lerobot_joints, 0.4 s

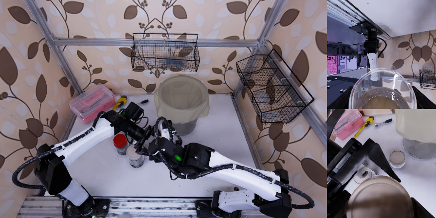R joints 71 72 77 -58 30 53, 182 -39 277, 65 34 -68, 23 -94 -25, 80. L joints -38 93 81 -54 59 -115, 191 -26 243, -36 -80 -47, 90 -43 5, 80. Camera -131 -54 895, 64 1 -77, 1 -100 0
{"right_j1.pos": 70.5, "right_j2.pos": 72.2, "right_j3.pos": 77.1, "right_j4.pos": -57.6, "right_j5.pos": 29.9, "right_j6.pos": 52.8, "right_grip.pos": 86, "left_j1.pos": -38.2, "left_j2.pos": 93.0, "left_j3.pos": 81.2, "left_j4.pos": -54.3, "left_j5.pos": 58.8, "left_j6.pos": -114.8, "left_grip.pos": 86}

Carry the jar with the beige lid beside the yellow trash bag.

{"right_j1.pos": 70.0, "right_j2.pos": 71.7, "right_j3.pos": 79.2, "right_j4.pos": -59.8, "right_j5.pos": 29.0, "right_j6.pos": 52.6, "right_grip.pos": 68, "left_j1.pos": -38.1, "left_j2.pos": 92.9, "left_j3.pos": 80.6, "left_j4.pos": -54.2, "left_j5.pos": 58.2, "left_j6.pos": -114.2, "left_grip.pos": 62}
